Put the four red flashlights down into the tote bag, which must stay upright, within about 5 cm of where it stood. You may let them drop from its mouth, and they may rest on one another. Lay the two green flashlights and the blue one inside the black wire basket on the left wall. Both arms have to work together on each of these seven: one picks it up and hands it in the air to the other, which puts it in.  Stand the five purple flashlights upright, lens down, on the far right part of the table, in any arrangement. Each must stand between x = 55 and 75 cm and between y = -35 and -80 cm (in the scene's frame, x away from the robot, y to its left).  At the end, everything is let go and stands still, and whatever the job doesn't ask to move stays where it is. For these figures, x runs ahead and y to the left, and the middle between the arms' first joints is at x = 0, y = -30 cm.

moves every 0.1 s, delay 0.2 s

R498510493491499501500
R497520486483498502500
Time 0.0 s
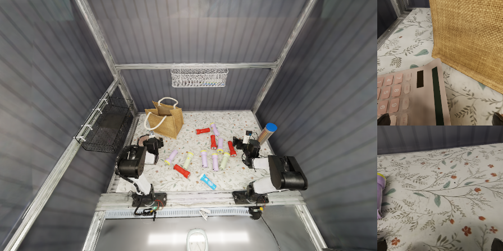C551 R595698381499533594599510498091 L429707385472542586596510527092

R493519482477497502500
R490514481476497502500
R491511480474499501500
R493514476471502500500
R492518472466502500483
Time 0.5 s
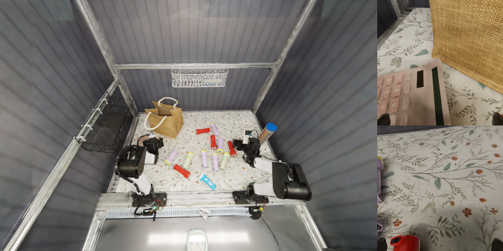C551 R594701377497549587599511497091 L429707385472542586596510527092

R491519468464503499483
R489516465462502498470
R488514462461501497478
R489512462460500495484
R490510461459499494495
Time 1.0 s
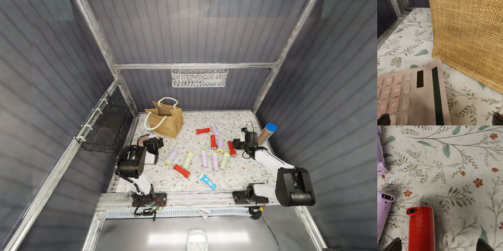C551 R588701371496578563600509496054 L429707385472542586596510527092

R491507464463499493500
R494503468467499493500
R494500480476497495500
R494497492483496498500
R497498495489497499500
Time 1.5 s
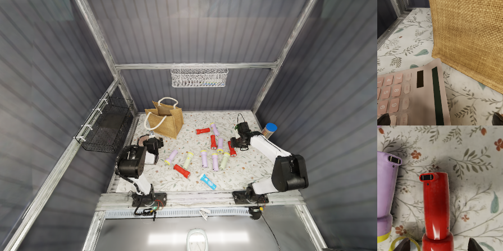C551 R582701365499595530600502498049 L429707385472542586596510527092

R498500493493497499500
R499502490494498499500
R499502491495498499500
R499501493496498499500
R498501493496498500500
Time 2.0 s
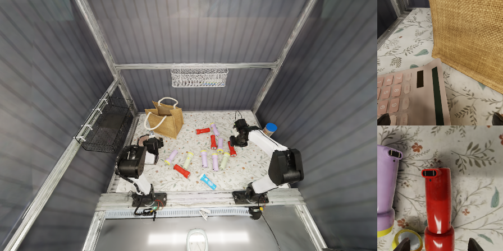C551 R582700366499597525600501498049 L429707385472542586596510527092

R499501495497498500500
R499500498
hold
hold
hold
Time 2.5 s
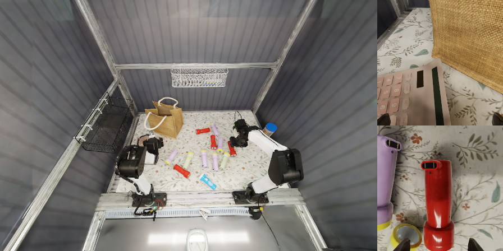C551 R582701364500598522600500500049 L429707385472542586596510527092

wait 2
R497514514504498501500 L516492496506507491500
R494528527508496501500 L532483492512514481500
R495542526507496501500 L547480481514518475500
R497549518504497501500 L558475475516520473500
R499541509502499501500 L566475471514520473500
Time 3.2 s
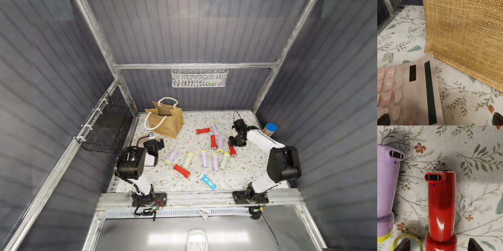C551 R581707369498597524600501503049 L435707381484541590598497519092

R501531506502500500500 L568477470512521472500
R502518502501500500500 L570475472509521472486
R503510499 L570473474507522473486
R503506497500501500471 L571469478505524473481
R503506495499502500471 L570468481504525473488
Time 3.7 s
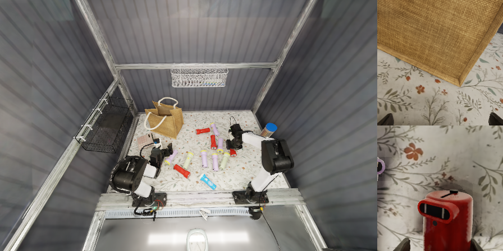C551 R580718371498597524600501505049 L462701368522530593593466489078

R503506494499502500484 L568469485500527474489
R503507494499503499484 L568468488499530475494
R503493483494500499484 L561466498496530477500
R503479473490498499490 L555467503494531479500
R491466476492483504490 L543470506493529482500
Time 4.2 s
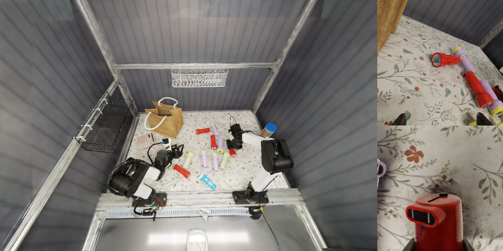C551 R580718371498597524600501505037 L486693363556519581573442463061

R479456485497469511490 L534477507492527486500
R459457497502458515490 L519483511495519491500
R444463501504452516490 L511483513500512494500
R434469501505451516490 L505488509501507497500
R430474500504452516490 L503493504501504498500
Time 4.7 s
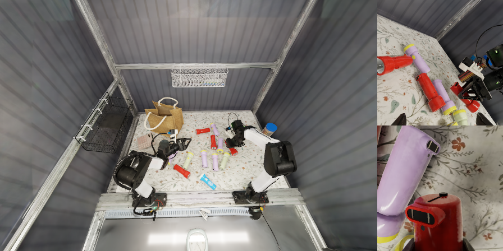C551 R573707368485597517594509532037 L500681368579508560547429448061

R432478500504454516490 L502495501
R433478500506456516490 L501497502
R433477500508456518490 L501497503
R432476499509456519490 L501496503
R433476499510457520490 L500495503
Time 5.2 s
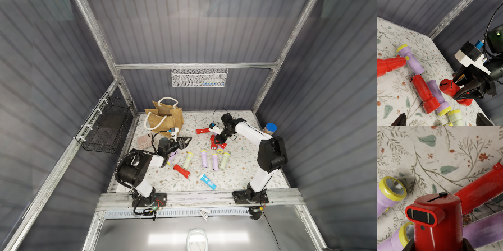C551 R543695372458590507552518584037 L501680369582507557543428446061

R436477498511457520490 L500495502
R445479497510461520490 L500497501
R454482497510465519490
R470488501508476514490
R481492506507485510490
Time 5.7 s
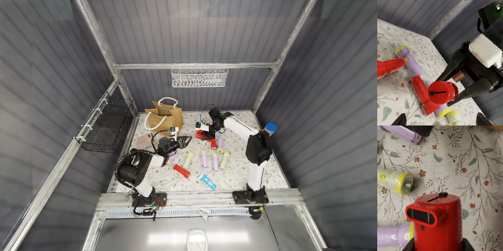C551 R519688375439579494500508600037 L501679370582505556542428445061

R490494504504492507490
R495495502501496505490
R497496499499498504490
R497497499499498504490
R498498498498499503490
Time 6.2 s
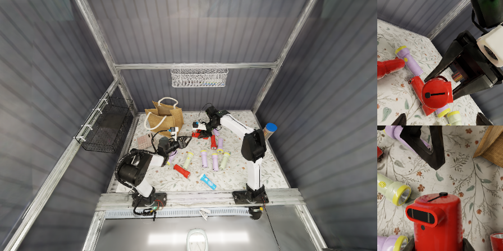C551 R515687377436576491488501599037 L501679370582505556542428445061

R498498498498499503490
R499498499498500502490
hold
hold
hold
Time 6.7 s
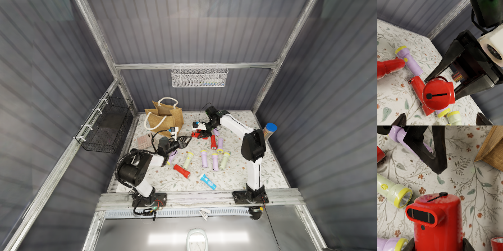C551 R514686376434575490487502599037 L501679370582505556542428445061

hold
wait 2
R500501501 L509498510500497498500
L517496519500495495500
L524498523500495495500
L525501522499496497500
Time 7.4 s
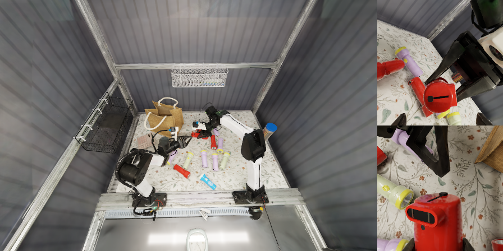C551 R514686376434574489486502599037 L503679372582504557541427445061

L520504517498497499500
L516506514497498500500
L508508509497498501500
L503510505496498502500
L500510502497499502460
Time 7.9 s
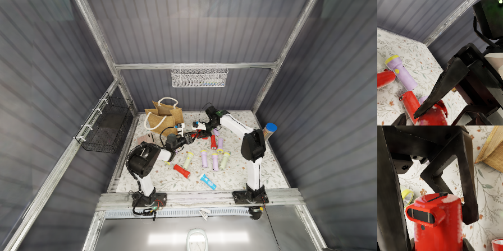C551 R514686376434574489486502599037 L512678378582501557540427445061

L500509500498499502460
L501506500499500502478
L503504498500501502483
R502501501501500499520 L503504498500501502483
R502500500501500499520 L503504498500502502483
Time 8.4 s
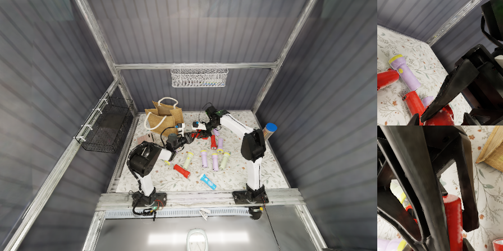C551 R514686376434574489486503599037 L512679379581503559541426447037

R502500500501500499515 L503503498
R503500500 L502502498
R513489498499500499500 L502501498
R523479496497500499500 L502500498
R534474510497518495500 L484507502499494509490
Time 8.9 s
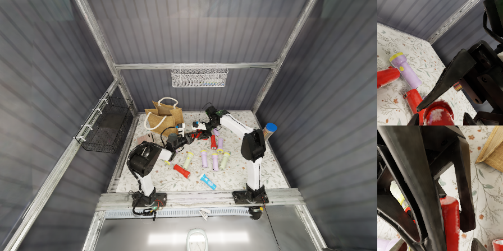C551 R514686376434574489486503599055 L512680379581504558542426447037

R540475522497535491500 L467515506497487517490
R542484520495548489500 L457502508496483521490
R541491515494554489500 L452486510497481521490
R538503509492555490500 L455472513497481519490
R536511508492556490500 L458465516497481519490
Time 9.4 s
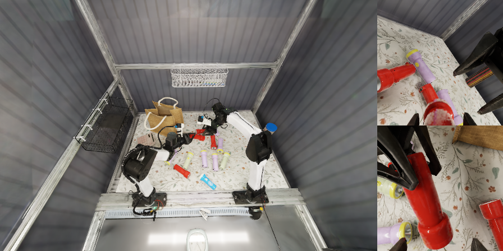C551 R525680381439579504517508598055 L507681379576516563555432451037

R536517507492556490493 L459460519497480519490
R536518506492557489493 L457459519496479520490
R535518504492556488495 L454459521496478521490
R534519500492556487500 L451460523496477522490
R533519496491554486500 L447459524496475524490
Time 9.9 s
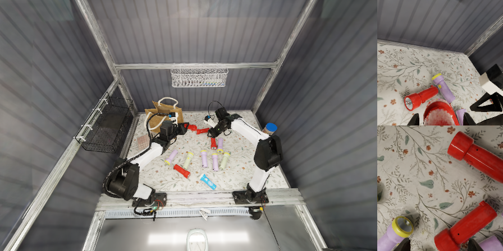C551 R539688381462589523574514566049 L495660387557526578576446463037

R533521491490553485500 L443457525497474525490
R527522492490546486500 L439462529498471526490
R522523495492540487500 L434470532498469527490
R512517501495528491500 L430484532498467528490
R504512505498519495500 L429490531499467527490
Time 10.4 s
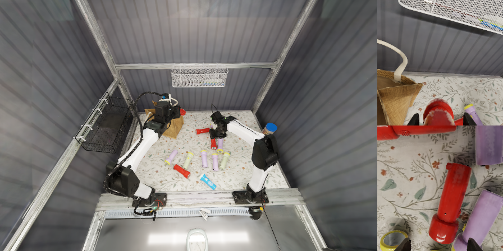C551 R547698379492597523600506507048 L478633401522532592595471487037

R502505505500511497500 L435497526502470523490
R503501503501506497500 L443498523505473519490
R504499501502503496500 L458507515503481512490
R504498501502502496500 L471511510502488505490
R504498501502502496500 L481508504502492501490
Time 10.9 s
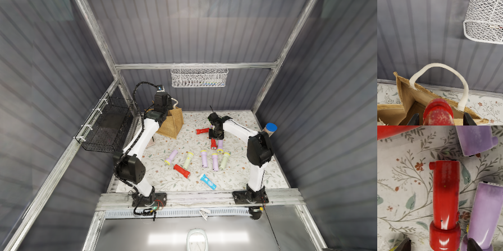C551 R547701380497598520600505492048 L459632412486532594599498516037

R505498502502501496500 L486506501501494500490
R504498502502501497500 L489503500501495500490
R503499501 L489501500502495500490
R502499500 L489501500502495500490
L489502500501495500490
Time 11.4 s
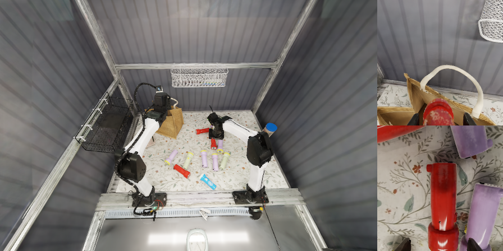C551 R547701380499598522600503491048 L457634413483532593598499518037

L491502500501496500490
L493500499501497500490
L497500499
L499499499
L500497499
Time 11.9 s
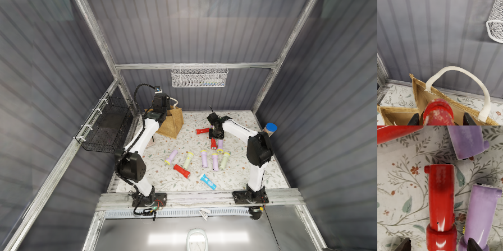C551 R548701381500597522600502491048 L454635414479531593597500522037

L501497499
L500498499
L500498499
L501498499
L501498499
L500498499
L500498499
R498515510503498501500 L496504506505499500490
R496530520505495502500 L492511513511497501490
R497543520504496502500 L490528515509497502490
R497551518502496501500 L490537515507497503490
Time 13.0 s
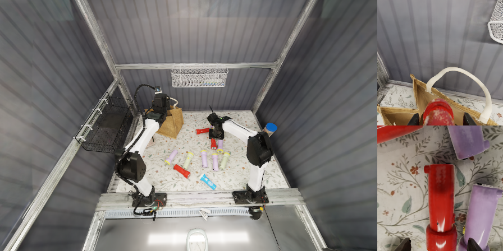C551 R547703381500597524600502492048 L453637415478528593597498523037

R500547512 L495536515504500503490
R501539508499498500500 L499538515501501502490
R501524506 L502528511499502502525
R501515505499499501500 L503517506498502502525
R502511502498499500472 L504508503499502501518
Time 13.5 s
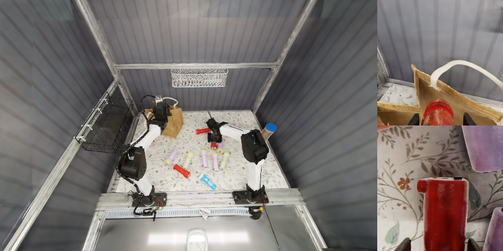C551 R547717384500597524600502494048 L450652418475525593597499526042

R502511500498500500472 L504510502497502501500
R502511500498500500485 L519508490497508494500
R502512499498500499485 L533505479497514487500
R503496490494498498485 L547492463503522480500
R504480480490495497490 L557477452509528476500
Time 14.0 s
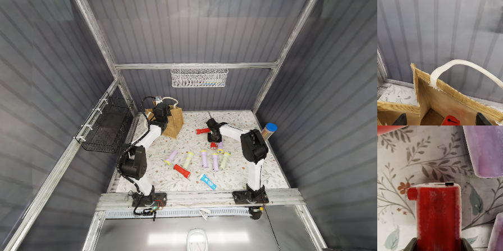C551 R547717384500597524600502494035 L451651417477524594597496525060

R495468481490477503490 L560481444511531474500
R485459486493460510490 L560488442511532475500
R469456489498447516490 L559505442508533477500
R458457490502440519490 L560514442507533478500
R451462490505438519490 L557521443506534479500
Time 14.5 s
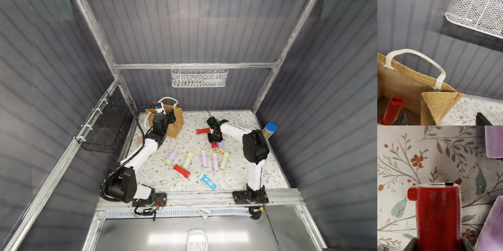C551 R544709379491599514598506520035 L470645394516512598593465489061

R448465489507438520490 L555522442507535480500
R446464488510439521490 L549527447506534482500
R443465487512440522490 L545530450505534484500
R444466486515441523490 L535530460503530487500
R445468487516442524490 L527529468502527489500
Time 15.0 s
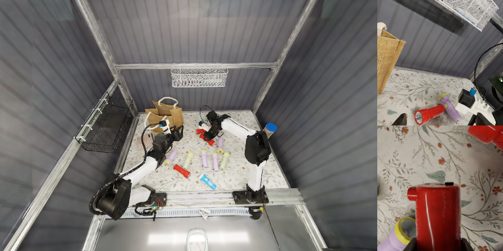C551 R530697377466594507565518574035 L486658374549502587574447459061

R448472488518444524490 L517528482499519495500
R450473490520445525490 L509527491498513499500
R458477490519451524490 L505516496499508501500
R464479492518457523490 L504511496499506501500
R477486499515470518490 L505508495499505501500
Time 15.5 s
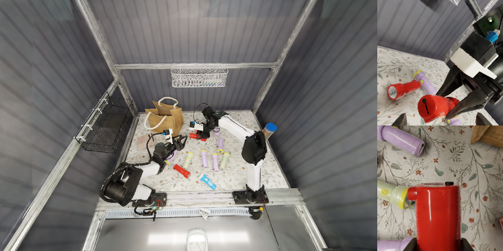C551 R511684374442581495496502600035 L492671367568498574558440445061

R485492506512480513490 L504509496498504501500
R490495507507488509490 L504511496497503502500
R491497506504492508490 L503513497497503502500
R491498504502494507490 L503512498497503502500
R492498502501496506490 L502509499497502502500
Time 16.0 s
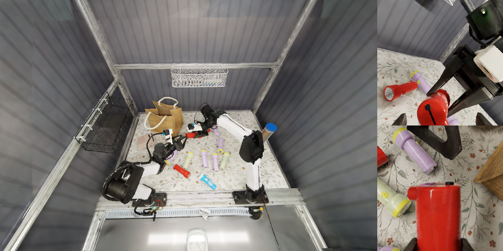C551 R506681374435575491472487595035 L493671366570497572556440443061

R493499502500497506490 L501504499
R493499502500497505490
R494500502499497504490
R497501501499498503490
R499499501
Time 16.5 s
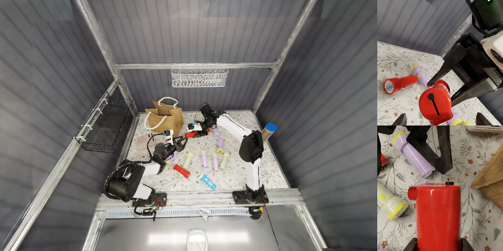C551 R505680374433573490470485594035 L493673365571500570556439443061

R500497501
R501498501 L500497500
L500497500
L500497500
hold
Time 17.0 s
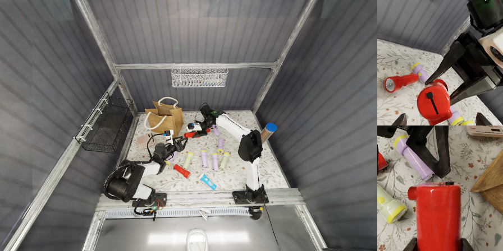C551 R504681374431572489469485594035 L493674365571500570556439444061

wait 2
L507497514503498495500
R500499500 L515495528504496491500
L521501533501496493500
L523500530499497496500
L513493518501498497500
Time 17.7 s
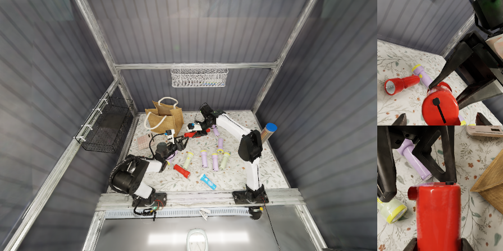C551 R504681374431572489469485594035 L496677369570500571556438445061

L506495510501498497500
L502501505499499499460
L502502503499500499460
L503502503500500499478
L504501502500501500485
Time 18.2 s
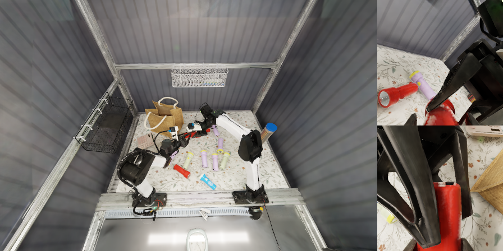C551 R504681374431572489469485594035 L500675374570498572556438444035

R501499500500500500521 L504501502500501500485
R501499500500500500521 L504501502501501500485
R501498499500500500516 L503500502
R502499499 L503499502
R514488496498498500500 L503496502
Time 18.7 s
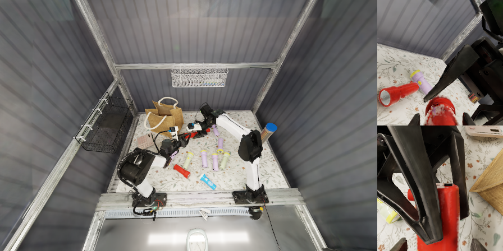C551 R504680374431572489469485594055 L500676375570499572556438445035

R525476493497496501500 L503493501503501499490
R531474487501496502500 L490497507500493505490
R532479479505496502500 L476503513497484512490
R531502451506489490500 L469494517495481514490
R530520433507481478500 L466480519495479514490
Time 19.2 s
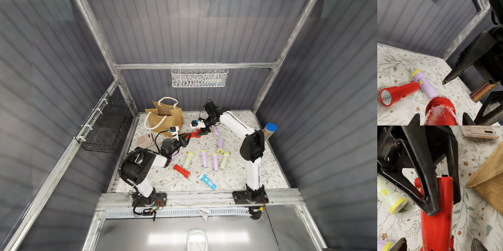C551 R513674375430571491469482593055 L500677376567502574560440447035

R520535432508472470496 L465468523495480513490
R513544436509466466500 L463465525494479514490
R507546450510463466495 L461467527493478515490
R504547458510462466500 L459470527491478516490
R496549471509461467500 L456472529490477517490
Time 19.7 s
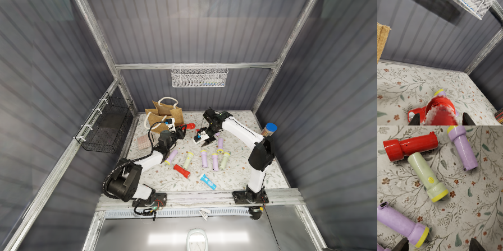C551 R515679351454587483437482575051 L490658385548507587577450461035

R488548480509461469500 L453472530490476517490
R482545490507470475500 L450471529490475519490
R480542494504478481500 L449474530490473520490
R481534501501490488500 L446483531488471522490
R481528504499498494500 L443489530487469524490
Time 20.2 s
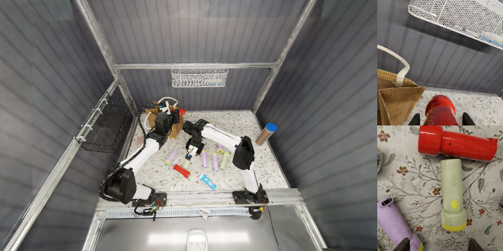C551 R504692343485597481409494542050 L478638397524513596591462482035

R493520502498501495500 L442499526487468524490
R501515498498501495500 L443505522487467524490
R506512496497501494500 L453515514488471522490
R506512496497501494500 L463520509489475520490
R506512497497501494500 L474520504492482512490
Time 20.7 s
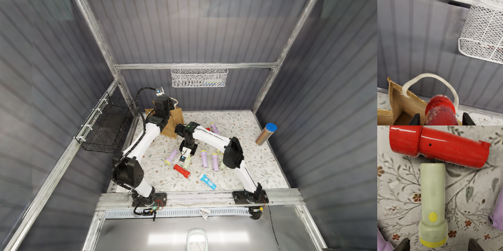C551 R496698345488598483407495537050 L462629411486521597597485517035

R507514496497501494500 L484515504496489506490
R508513495497501494500 L489507501498493502490
R507509496498500495500 L492501499499495501490
R506505497499500496500 L493499498500496500490
R505504498499500497500 L493500499500496500490
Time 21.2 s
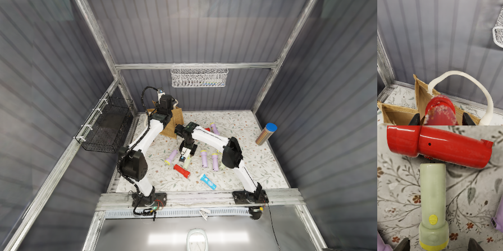C551 R497700345490598481407497538050 L456635414469525592595499532035

R503503499 L493501499499497500490
R502502499 L494501499499497500490
L495501499
L496502499
L497503499
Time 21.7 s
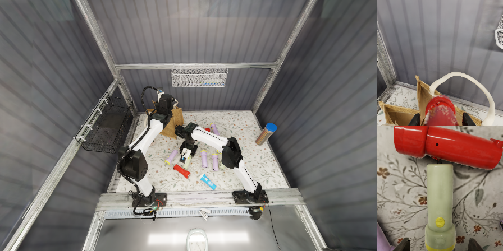C551 R498701344493598480408501538050 L455634414467524591594499534035

L498503499
L499502500
hold
hold
hold
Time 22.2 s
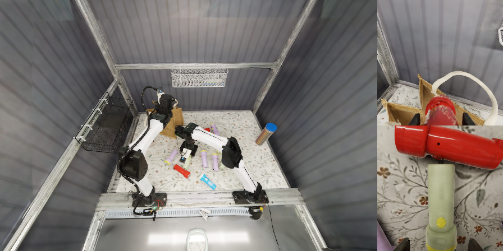C551 R498701344493598480408501538050 L455635414467525591594499535035

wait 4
R490514502503500504500 L501509508502503498490
R480530504505501507500 L502518517504506496490
R482540501504502506500 L500533521503506497490
R483539501504502506500 L501548521500506498490
R488531502503502505500 L503551516498505500490
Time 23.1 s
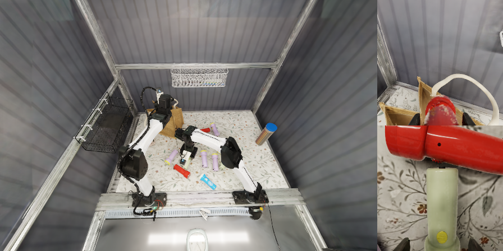C551 R497710342493598480408502538050 L453638417467523592594496534035

R492524502502502503500 L504545511498505501490
R494513502501501502500 L504525505500504500527
R496507501 L504510501501503500527
R498505500500500500470 L504502498501503500519
R500504500499500500470 L504506496499502501500
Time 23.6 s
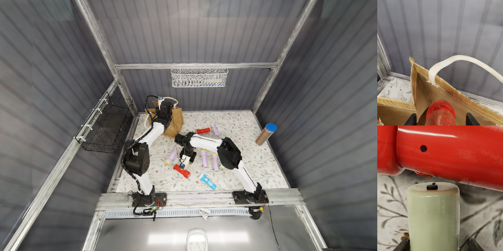C551 R496719342491598481408499539050 L452653421469527591594497533061

R500503500499499500485 L510515485490509491500
R501503501500499500486 L516523474481517481500
R505486499498499499486 L518519454477523473500
R509469498496499498490 L517507438477526468500
R492451506499502513490 L518501425479527466500
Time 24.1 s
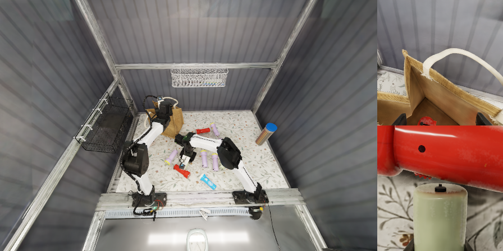C551 R496719342492598481408500539035 L453656417481539590596489525061

R470438515502504529490 L520506418479528466500
R459429522504505540490 L523516415478528467500
R452420529506506546490 L526522414477529468500
R449418531508504547490 L528523414478530469500
R448420531508501546490 L529520413480531470500
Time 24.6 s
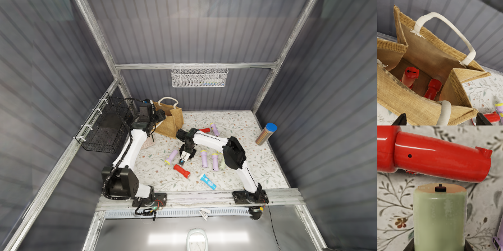C551 R491706344474595482411483542035 L452650394518552584590458507061

R449420530509498546490 L530518414482532471500
R450417531511497546490 L530516415485532472500
R455413530513495547490 L528515425487529473500
R459408529515493547490 L525513434488526473500
R468416524515492542490 L519512455489519479500
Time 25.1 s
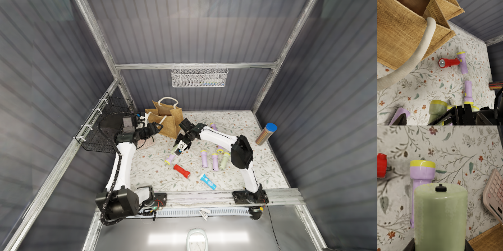C551 R474686356431572491432439541035 L455654364558553562570429495061

R475425521514492538490 L513511471490512484500
R484441515513494527490 L511509482493509489500
R489453512512496519490 L510507486495506491500
R493461508509497513490 L510504487497506493500
R495466506508498511490 L510503488498505494500
